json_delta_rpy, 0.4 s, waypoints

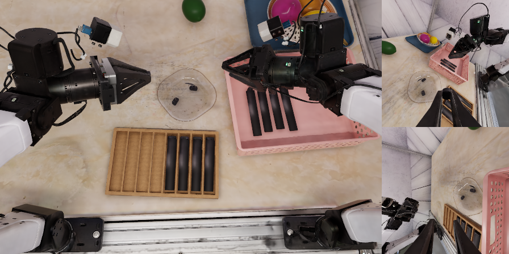R 331 -84 175, 32 83 -46, 5 -49 -87, 31. L 292 103 211, 31 -91 -28, -80 -41 44, 11. Camera -5 16 710, 36 -2 -93, -1 -100 1

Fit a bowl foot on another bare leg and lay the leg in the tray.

{"right": {"position": {"x": -19.8, "y": -127.2, "z": -34.2}, "rotation": {"roll": -43.1, "pitch": 1.7, "yaw": 2.2}}, "left": {"position": {"x": 20.0, "y": -1.4, "z": 16.8}, "rotation": {"roll": 13.5, "pitch": 36.0, "yaw": 13.8}, "grip": 0.00}}
